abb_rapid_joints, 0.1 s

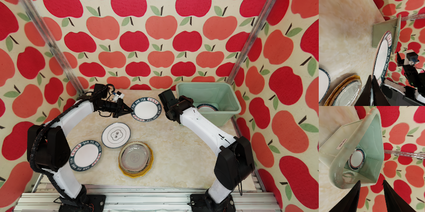R joints 31 99 86 -44 57 -38, 416 -215 238, 68 -57 -46, 35 -29 89, 50. L joints -9 108 88 -40 53 -33, 413 102 183, 16 -84 -52, 7 -52 85, 4. Camera -54 -55 793, 63 0 -77, 0 -100 0
T_ROB_R: MoveAbsJ [31.2,98.8,86.1,-44.5,57.1,-37.7], vmax, fine, tool0;
T_ROB_R: g_MoveTo 49.8;
T_ROB_L: MoveAbsJ [-8.5,108.0,88.1,-40.4,53.2,-33.0], vmax, fine, tool0;
T_ROB_L: g_MoveTo 4.5;

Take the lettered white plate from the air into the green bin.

T_ROB_R: MoveAbsJ [35.2,90.4,78.7,-35.0,51.2,-47.3], vmax, fine, tool0;
T_ROB_L: g_MoveTo 0.0;
